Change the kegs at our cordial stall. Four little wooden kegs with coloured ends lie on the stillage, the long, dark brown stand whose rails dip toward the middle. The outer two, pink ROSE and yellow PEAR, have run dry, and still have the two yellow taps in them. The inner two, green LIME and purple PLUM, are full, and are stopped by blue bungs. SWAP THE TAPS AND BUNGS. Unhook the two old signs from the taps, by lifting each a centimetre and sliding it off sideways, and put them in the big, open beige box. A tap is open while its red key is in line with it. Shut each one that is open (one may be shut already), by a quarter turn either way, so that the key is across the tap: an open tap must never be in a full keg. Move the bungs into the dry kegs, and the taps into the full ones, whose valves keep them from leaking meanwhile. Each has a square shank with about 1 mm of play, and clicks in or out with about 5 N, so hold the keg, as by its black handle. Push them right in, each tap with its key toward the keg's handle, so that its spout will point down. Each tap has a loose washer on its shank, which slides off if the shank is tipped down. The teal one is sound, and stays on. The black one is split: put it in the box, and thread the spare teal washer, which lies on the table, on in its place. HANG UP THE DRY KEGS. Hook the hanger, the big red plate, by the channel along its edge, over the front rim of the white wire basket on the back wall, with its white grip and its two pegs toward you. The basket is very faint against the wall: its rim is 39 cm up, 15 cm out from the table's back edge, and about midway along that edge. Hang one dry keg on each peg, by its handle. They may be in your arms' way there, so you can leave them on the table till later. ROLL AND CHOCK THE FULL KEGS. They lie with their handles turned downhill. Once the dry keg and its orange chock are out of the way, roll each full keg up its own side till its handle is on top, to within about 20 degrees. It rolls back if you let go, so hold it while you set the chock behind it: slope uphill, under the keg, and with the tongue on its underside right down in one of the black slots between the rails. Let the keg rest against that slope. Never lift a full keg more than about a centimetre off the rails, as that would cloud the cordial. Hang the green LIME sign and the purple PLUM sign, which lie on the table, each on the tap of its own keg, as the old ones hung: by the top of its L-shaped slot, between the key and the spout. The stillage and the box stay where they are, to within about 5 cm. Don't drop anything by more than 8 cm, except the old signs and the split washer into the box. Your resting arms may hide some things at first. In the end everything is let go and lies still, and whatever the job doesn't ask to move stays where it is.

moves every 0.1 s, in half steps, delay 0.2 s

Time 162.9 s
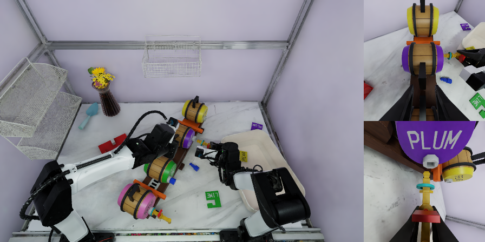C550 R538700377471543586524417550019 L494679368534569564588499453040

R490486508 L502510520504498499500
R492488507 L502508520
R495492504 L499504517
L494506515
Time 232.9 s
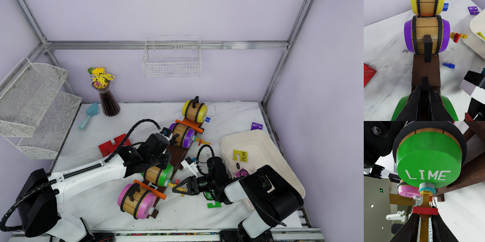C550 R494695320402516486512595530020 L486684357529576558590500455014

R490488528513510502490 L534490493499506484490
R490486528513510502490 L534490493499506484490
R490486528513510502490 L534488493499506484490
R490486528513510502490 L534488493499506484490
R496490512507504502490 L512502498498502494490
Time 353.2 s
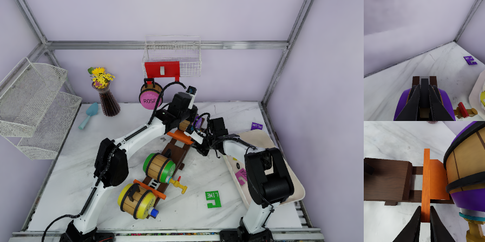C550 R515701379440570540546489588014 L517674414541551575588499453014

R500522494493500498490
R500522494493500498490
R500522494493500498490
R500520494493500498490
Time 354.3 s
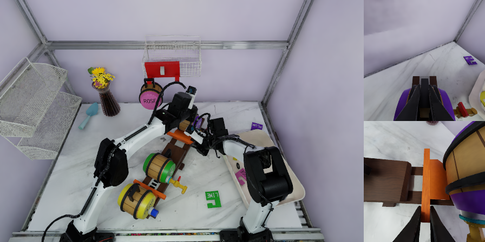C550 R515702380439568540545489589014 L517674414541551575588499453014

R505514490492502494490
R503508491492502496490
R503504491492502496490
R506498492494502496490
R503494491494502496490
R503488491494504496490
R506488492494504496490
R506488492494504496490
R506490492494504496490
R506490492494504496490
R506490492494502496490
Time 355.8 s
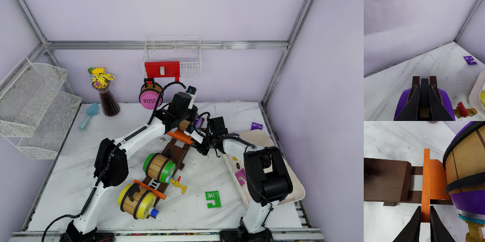C550 R515701379440570539545490589014 L517674414541551575588499453014

R499494498
R496494501
R497494503
R495494504
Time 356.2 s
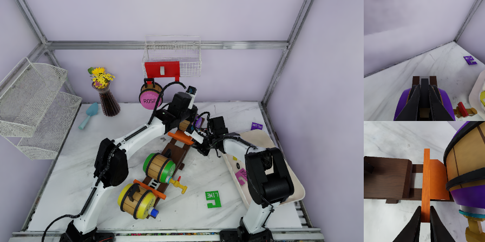C550 R516701378442572538546491588014 L517674414541551575588499453014

R497494503
R497494503
R497494503
R497496503
R497496503
R497496503
R497496503
R497496503
R497496503
R496496501
R496496501
R497496503
R494494502501500504490
R490492503500498506490
R492492502500498506490
R492494502
R495496504
R497496503
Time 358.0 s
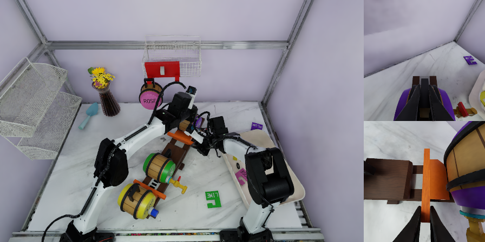C550 R515701378440571537546492588014 L517674414541551575588499453014

R497496505
R497496505
R497496505
R497498505
hold
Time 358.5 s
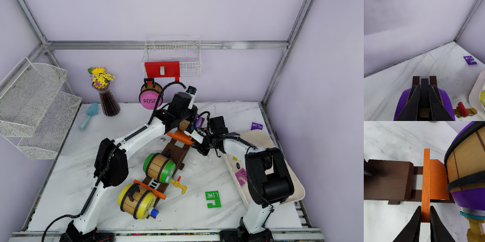C550 R515700378440571537546493589014 L517674414541551575588499453014

hold
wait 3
R501506502
R501510502497500499490
R502514499
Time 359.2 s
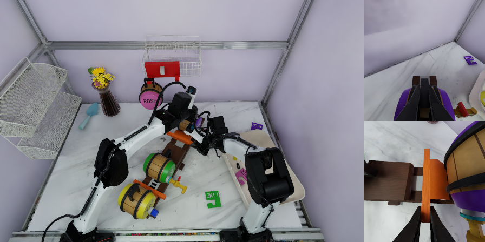C550 R515700378439570537546493589014 L517674414541552575588499453014

R501516497495500497490
R503520495493500498490
R504522494491500497490
R504518492493500498490
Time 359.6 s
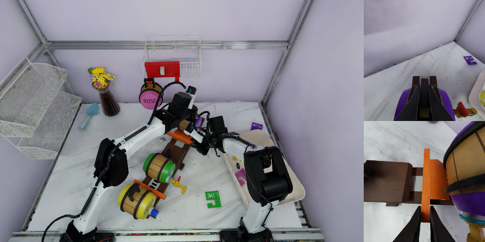C550 R515701379439570537546493589014 L517674414541552575588499453014

R505518490492502496490
R507518489492502496490
R507518489492502496490
R507518489492502496490
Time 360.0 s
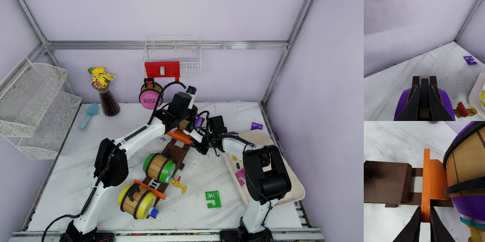C550 R514701380438570537545493589014 L517674414541552575588499453014

R507518489492502496490
R507518489492502496490
R507518489492502496490
R507518489492502496490
R507516489492502496490
R507516489492502496490
R507516489492502496490
R507516489492502496490
R507516489492502496490
R505516490494502496490
R506514492495502497490
R506514492495500497490
R503512491
R503514491
R503512491
R503508491
R505504490497500497490
R506500492
R506498492499500496490
R506494492
R508490491501502496490
R508490491
R508490491
R506490492
R504490494
R504492494
R498488501
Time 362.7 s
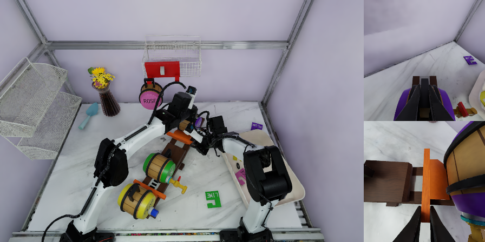C550 R515702378441572536546493588014 L517674414541552575588499453014

R499486503
R499486503
R499486503
R496488501
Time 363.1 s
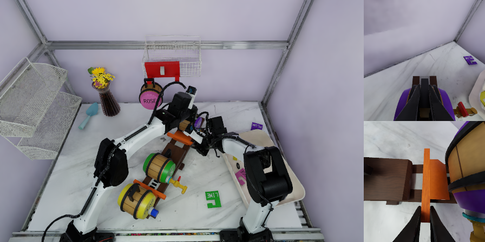C550 R515702378442572537546493588014 L517674414541552575588499453014

R496488501
R496492501
R496496501
R498500501
R498504501
R498508501501498502490
R500512500
R500512500
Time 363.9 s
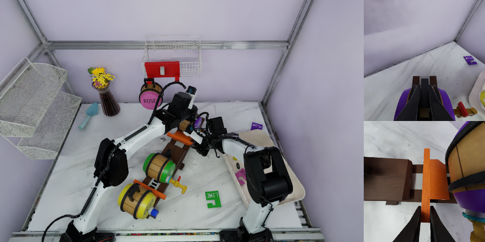C550 R515702378442572537546492588014 L517674414541552575588499453014

R500512500
R500510500
R500510500
R500510500
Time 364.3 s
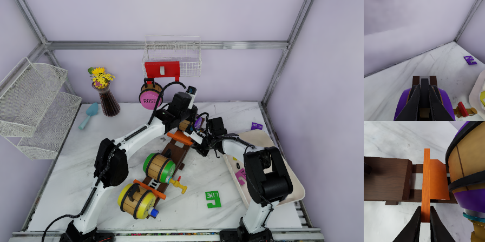C550 R515702378442572538546491588014 L517674414541552575588499453014

R500510500
R500508500
R500508500
R500508500
R498504501
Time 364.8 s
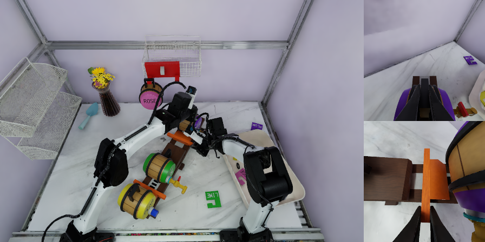C550 R515703378441572538546492588014 L517674414541552575588499453014

hold
hold
hold
R498500501500500500521
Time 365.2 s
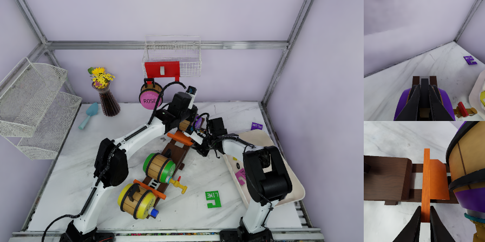C550 R515703378441571537546492588014 L517674414541552575588499453014

R498498501501500502521
R499496503503500501517
R494476519512500504500
R492468526516500505500
R492466526516500505500
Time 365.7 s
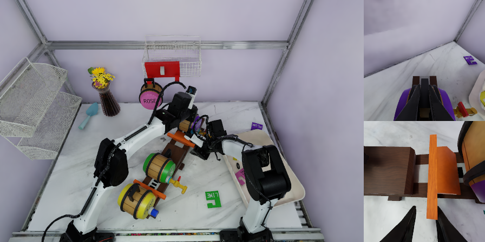C550 R516707375442575532546498589034 L517674414541552575588499453014

R506464519516500505500
R522462510516500505500
R535462499515500506500 L495500491
R539458491515498506500 L490500482496500501500
R534460487514496504500 L486500475
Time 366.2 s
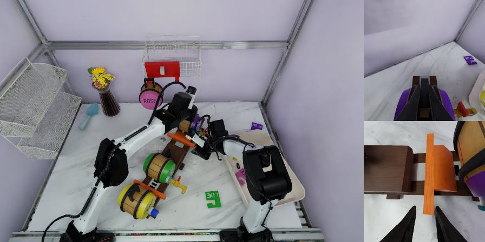C550 R519707375443575533547497588034 L517674414541552575588499453014

R527464485512494504500 L484502470495500504500
R520470485509494503500 L484508471493500504500
R508474491508494504500 L484516470492500507500
R499476496508494504500 L484524470490500508500
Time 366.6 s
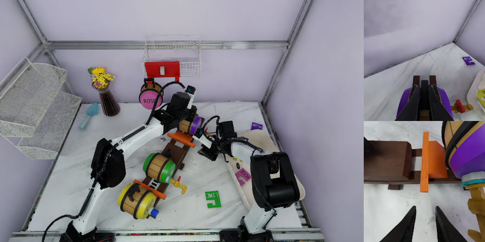C550 R526704373443574536548495587034 L516671412541550576588499453014

R494478500508494504500 L481526468490500508500
R494478502508496504500 L481530468488500508500
R495478504509496503500 L481534468488500508500
R495476504509496503500 L481538466488498508500
